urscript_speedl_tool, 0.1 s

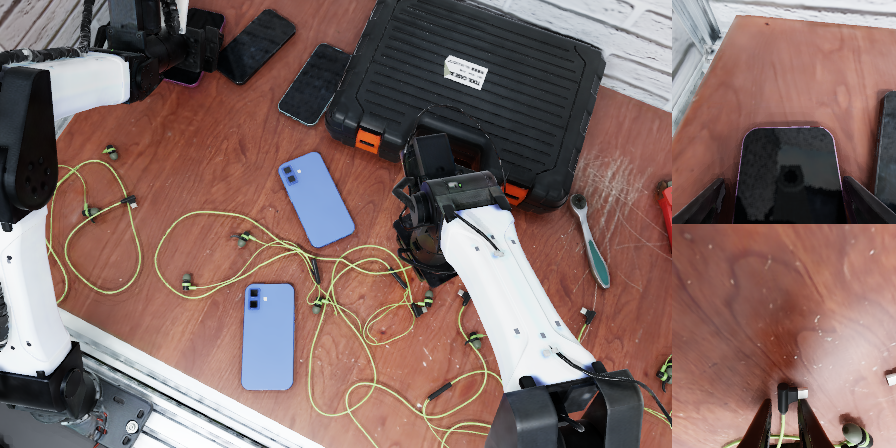R 139 745 184, 4 100 0, 48 -2 -88, 22. L -230 743 577, 22 63 75, 96 0 -29, 86. Camera 758, 1 95 30, 100 -1 0

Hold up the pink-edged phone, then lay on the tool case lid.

speedl(in_tool([0.000, 0.000, 0.000, 0.00, 0.00, 0.00]), a=5) # right
rq_move(199) # right
speedl(in_tool([0.002, 0.004, 0.001, 0.00, 0.00, 0.00]), a=5) # left
rq_move(26) # left
